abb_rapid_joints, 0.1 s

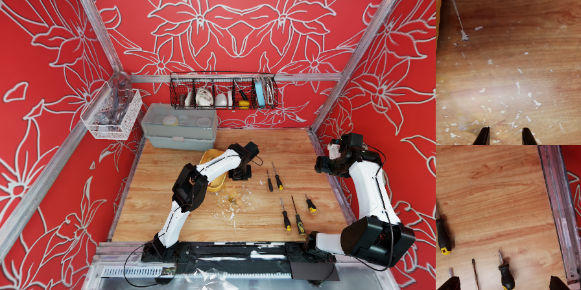R joints -16 77 75 -63 -2 -3, 292 -394 215, 41 -11 -91, -24 -97 1, 70. L joints -46 125 108 -65 2 -44, 313 -28 90, 7 -11 -99, -4 -99 11, 26. Camera -124 78 890, 64 1 -77, 0 -100 -1
T_ROB_R: MoveAbsJ [-15.9,76.6,74.6,-63.4,-1.9,-3.0], vmax, fine, tool0;
T_ROB_R: g_MoveTo 70.3;
T_ROB_L: MoveAbsJ [-46.0,124.9,108.1,-65.0,1.6,-44.3], vmax, fine, tool0;
T_ROB_L: g_MoveTo 26.3;

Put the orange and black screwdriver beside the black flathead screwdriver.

T_ROB_L: MoveAbsJ [-40.8,120.8,106.5,-68.4,0.6,-35.3], vmax, fine, tool0;
T_ROB_L: g_MoveTo 27.0;
